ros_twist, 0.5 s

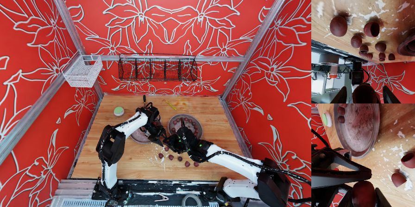R 237 -5 134, 38 66 -65, -32 -56 -76, 29. L 247 9 127, -39 -62 -68, 85 -52 -1, 51. Camera -92 60 861, 66 0 -75, 1 -100 1

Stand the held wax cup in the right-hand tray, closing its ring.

right_twist: {linear: {x: -0.001, y: -0.025, z: 0.031}, angular: {x: -0.06, y: 0.01, z: 0.02}}
right_gripper: {position: 0.023}
left_twist: {linear: {x: 0.015, y: 0.045, z: -0.016}, angular: {x: -0.01, y: -0.17, z: 0.01}}
left_gripper: {position: 0.052}
